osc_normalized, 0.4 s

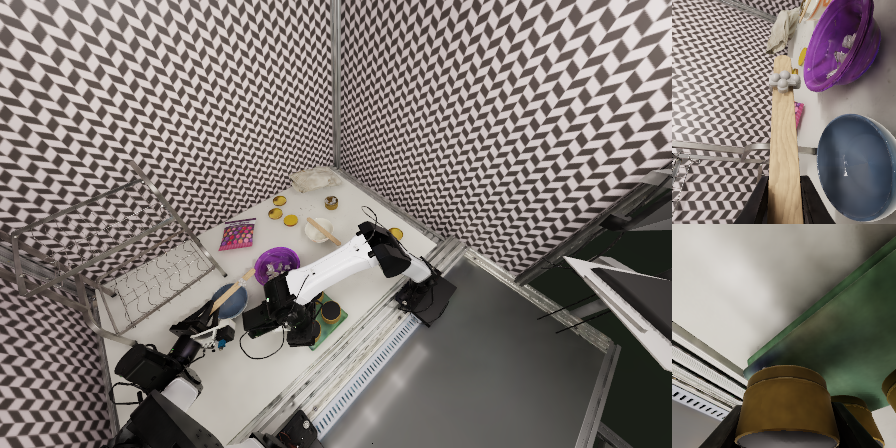R 148 71 72, -14 -10 -99, 72 -69 -3, 62. L 368 230 137, 58 -80 -18, -37 -6 -93, 19. Camera -33 141 765, 45 -45 -77, -71 -71 0

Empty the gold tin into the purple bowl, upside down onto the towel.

[0.002, -0.003, -0.006, -0.005, -0.008, -0.006, 0.55, 0.001, 0.000, 0.002, 0.000, 0.000, 0.000, 1.00]
